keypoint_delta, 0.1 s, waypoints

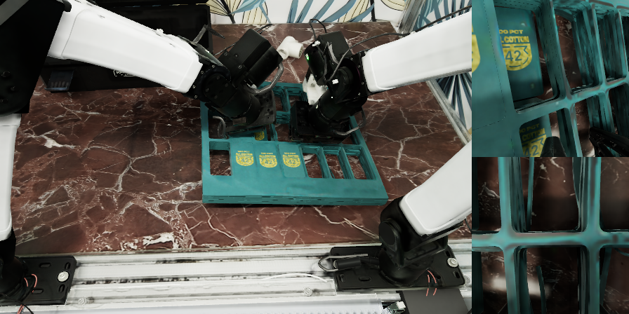R 144 532 479, -19 93 33, 98 17 8, 50. L 56 508 491, 40 82 42, 91 -39 -10, 0. Camera 563, 1 78 62, 100 -1 0

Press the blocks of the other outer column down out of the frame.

R503496499526501505442492495 L500471499489508495488506494
